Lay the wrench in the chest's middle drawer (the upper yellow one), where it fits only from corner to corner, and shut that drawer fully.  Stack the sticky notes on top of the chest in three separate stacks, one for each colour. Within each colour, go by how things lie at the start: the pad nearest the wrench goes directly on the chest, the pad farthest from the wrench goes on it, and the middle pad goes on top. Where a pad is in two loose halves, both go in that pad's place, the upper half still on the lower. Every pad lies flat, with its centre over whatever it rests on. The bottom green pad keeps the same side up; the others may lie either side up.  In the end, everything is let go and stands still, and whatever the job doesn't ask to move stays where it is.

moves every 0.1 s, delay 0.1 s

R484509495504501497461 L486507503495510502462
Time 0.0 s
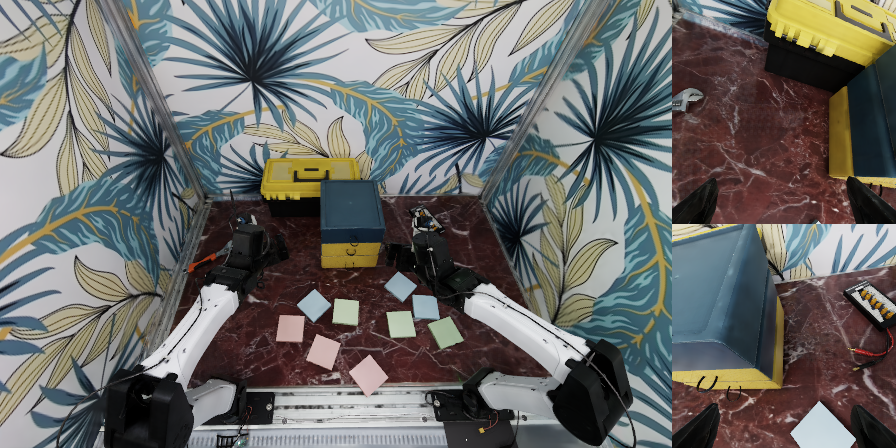C552 R549668367484557581598520505094 L453671370504563578594472517094

R468518490509502495461 L471513506489519504462
R448532484515504491480 L457519509484528507480
R440539483519507489500 L460518510483537508500
R440535492524510489500 L467516508484544509500
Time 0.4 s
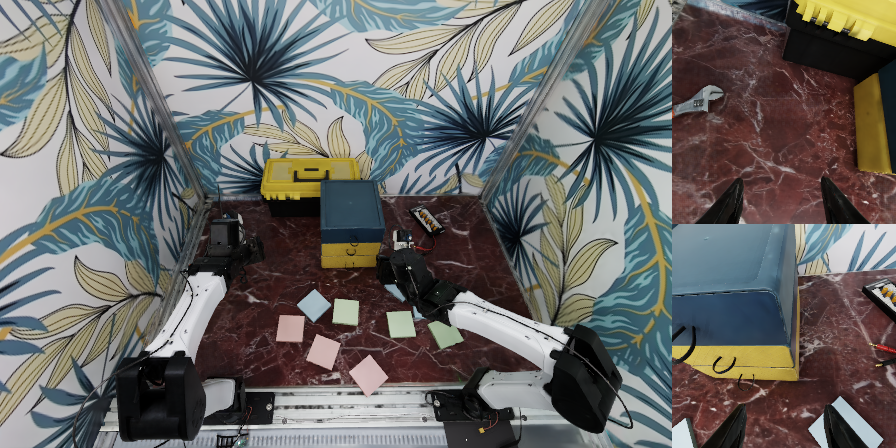C552 R532680360485552584599509512056 L436677373510575566597478509057

R442527500528512492500 L469518505484546509500
R463511521525512497500 L467520502483547511500
R479496536520511501500 L462522500483547513500
R492477534515509505500 L456527499483548516500
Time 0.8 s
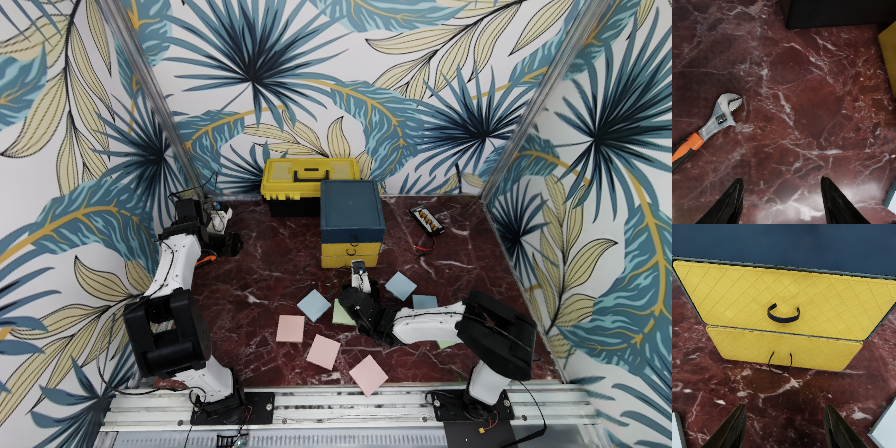C552 R516696360493539592599494510056 L420684379523587544596488474057

R497473524511507506500 L451531497483548518500
R500483510507504503500 L448539495483547521500
R501493504503503500500 L445545494484545523500
R501496503502502499500 L453543492487538520500
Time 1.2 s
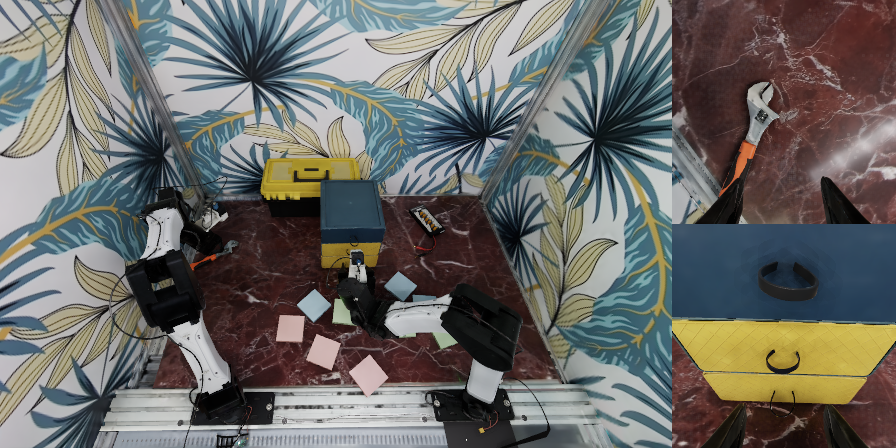C552 R515690366495530595600499505056 L403695383519596522578499438057

R502497503 L460538493490532517500
R501498503 L475522493493521511500
R500499502 L486509495496513507500
L494500497498507503500
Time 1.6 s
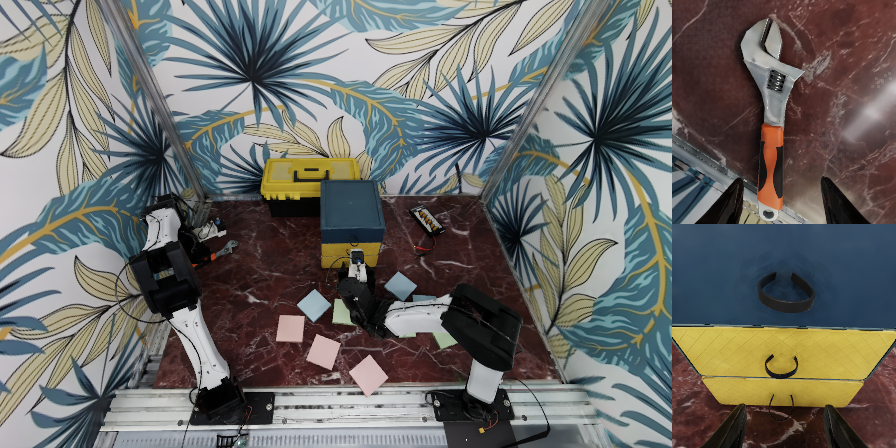C552 R515689367496529596600498504056 L393705382510599511560503420057

L497499497498504501500
L498499498
L499499498
L500501497
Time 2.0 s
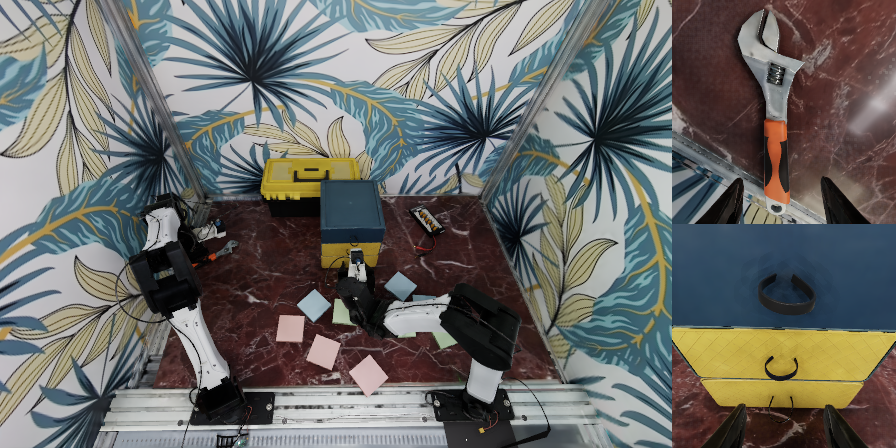C552 R515689367497529596600498504056 L392704383508599512557505418057

L501503496
L500504496
L500502498
hold
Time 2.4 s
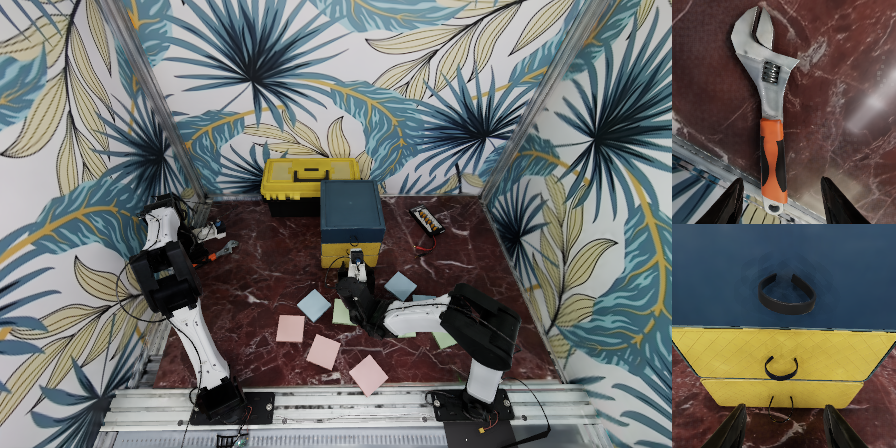C552 R515689367497529596600498504056 L392705381509599509557502418057

hold
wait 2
R498498513 L498504503502500501500
R496496527500501500500 L497509505503500501500
R495496534 L496514506503500502500
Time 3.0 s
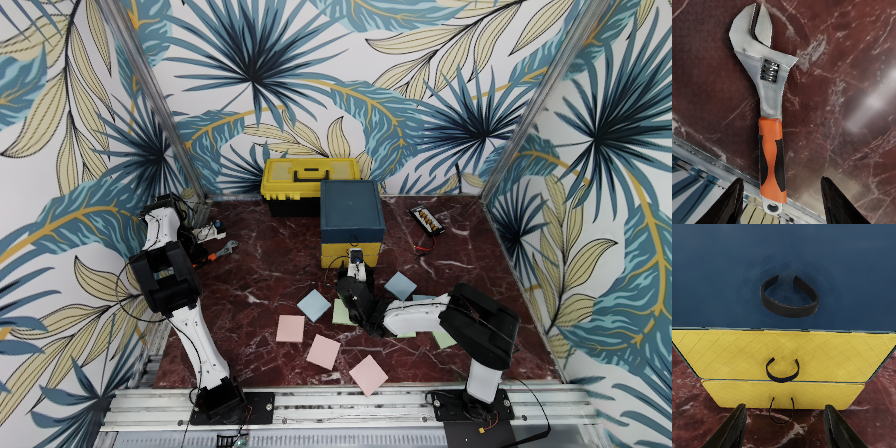C552 R514688370498528596600499503056 L392705382509599510557503418057

R497499533 L495518506503500502500
R498502518498498499500 L495521505503501502500
R497504507498497498500 L495523505503501502500
R498504502498498498500 L496525503
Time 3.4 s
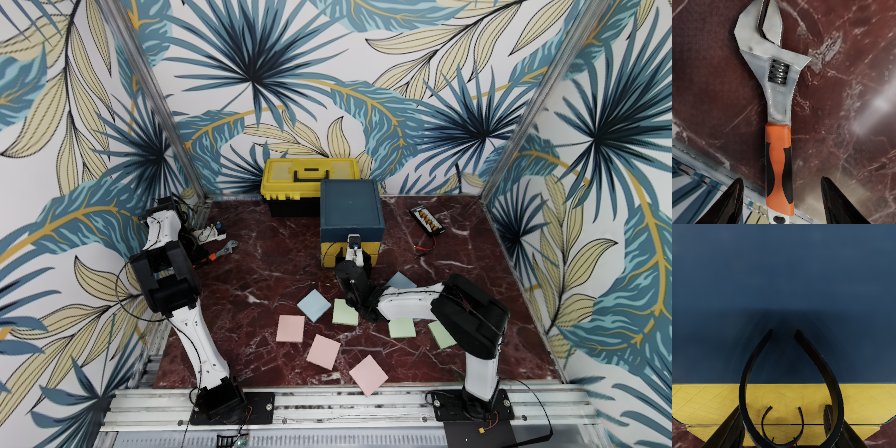C552 R514687378499528596600499502056 L391709383508599512557506418057

R499503502 L497526503
R499503502 L497523503
R500503502 L498519502
R500503501 L498514502
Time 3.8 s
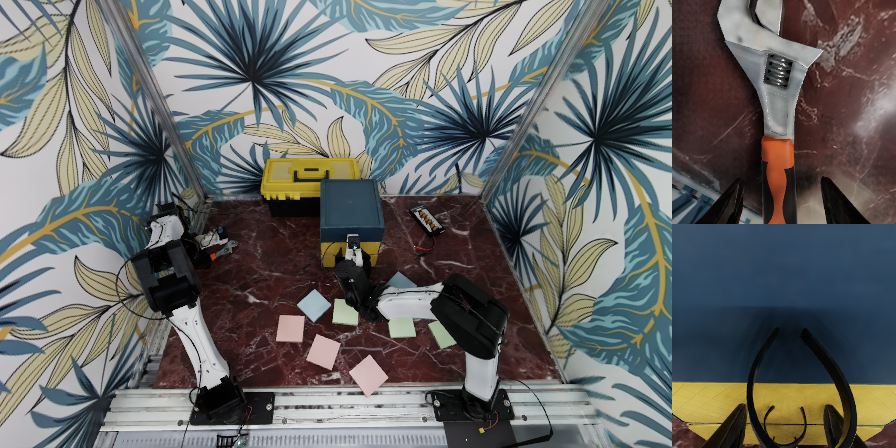C552 R514688378498529596600499502056 L391715383507599513557507418057

R500502501 L499512500
R501502501500499500468 L499510500500500501460
R501501501500499500468 L499510500500500501460
R500500501500499501484 L499510500500500501463
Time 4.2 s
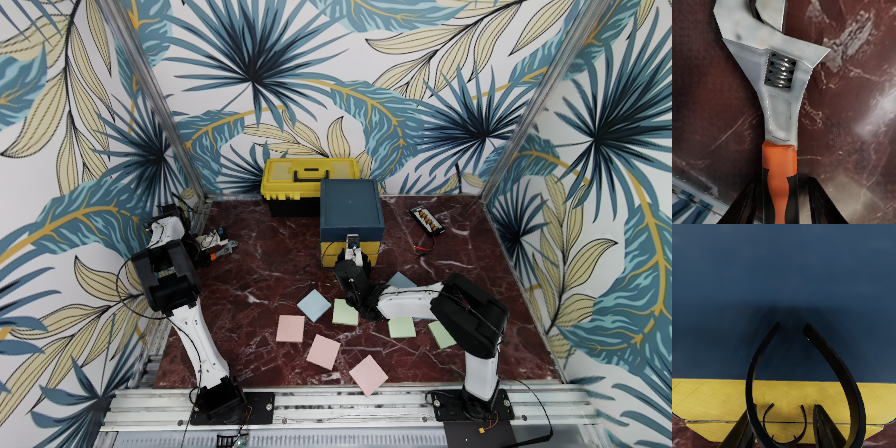C552 R514688378498530596600498503028 L391716384507599513557507418024

L500509499500500501476
L499509499500500501477
L500509499500500501477
R500499499500500501506 L500509499
L500509499
R500499491 L503495494
R500499483 L506481489
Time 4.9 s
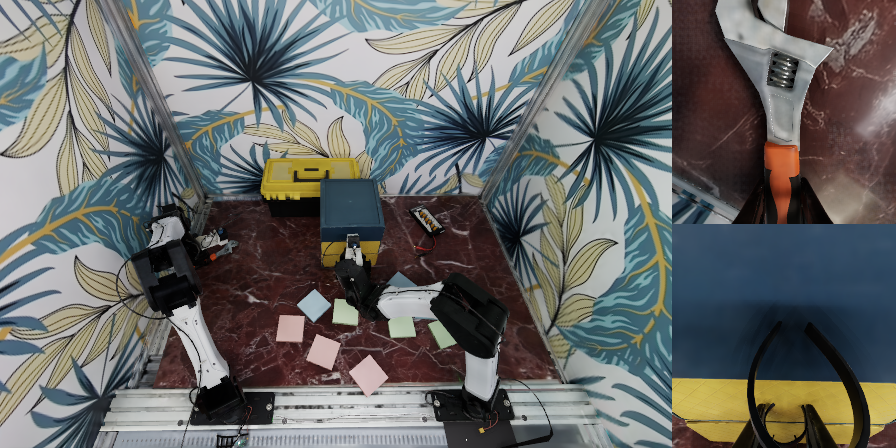C552 R514689378498530595600498503029 L391716384507599514557507418024

R501499467 L526468480500499499490
R504499454 L547455472499498498490
R504499444 L566443468501497497490
R504499443 L579435474504497497490
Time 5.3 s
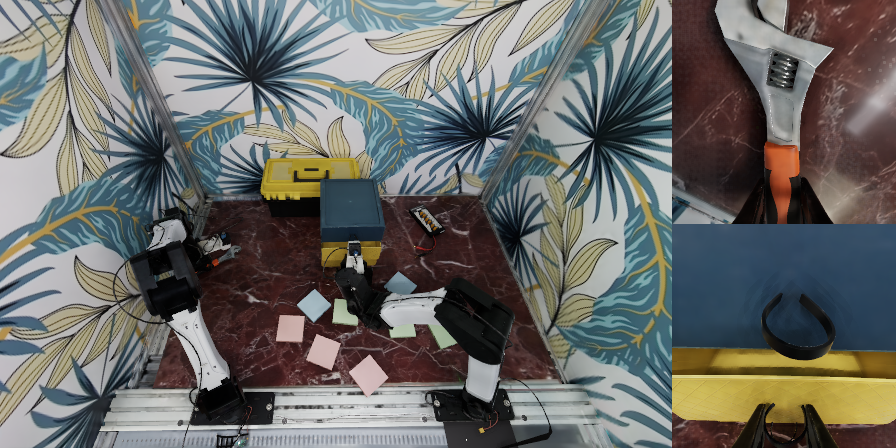C552 R514688369497529596600498504029 L400711374508599508557502418024

R504498444 L582435475505496497490
R504498444 L581441472504493496490
R504498448 L579447468503492494490
R504498450 L578450465502491494490
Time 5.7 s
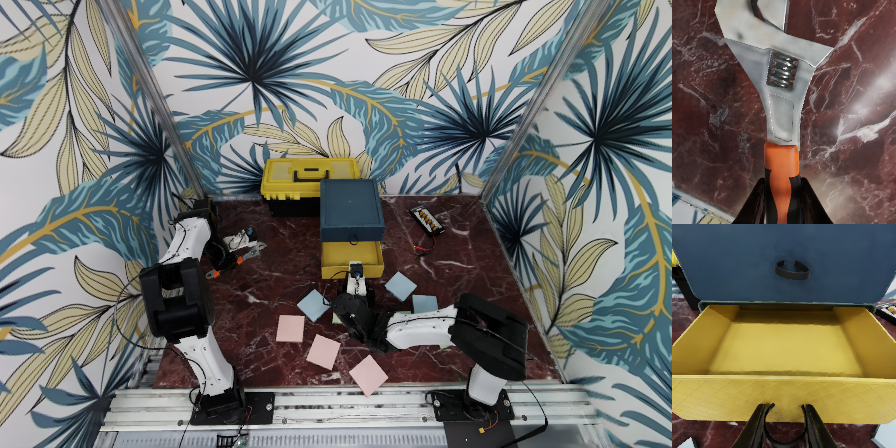C552 R514688355497529596600498503029 L423696368509599510556504417024

R504498455 L578450465502490493490
R505498457 L579450465502490493490
R505499462 L578451465501489493490
R506500466 L578452465501489493490
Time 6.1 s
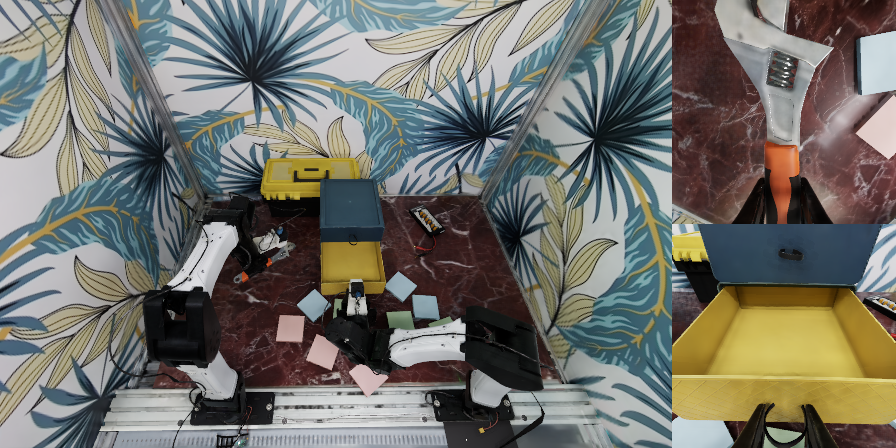C552 R514688341498529596600498503029 L453683357513599510557501418024

R505499476 L579452472502488494490
R505499485 L580451480504488494490
R504499491 L582455489506487494490
R504499493 L583464496505487495490
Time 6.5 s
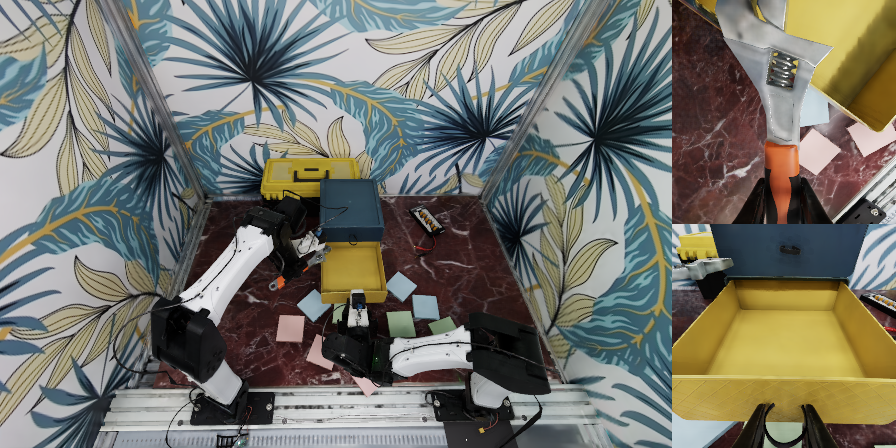C552 R514688337498528596600498503029 L481670349516598511559499419024

R504499494 L581474501503488496490
R504499494 L579478503503488497490
R504499495 L554492507501489500490
R503499497 L532505509499491503490
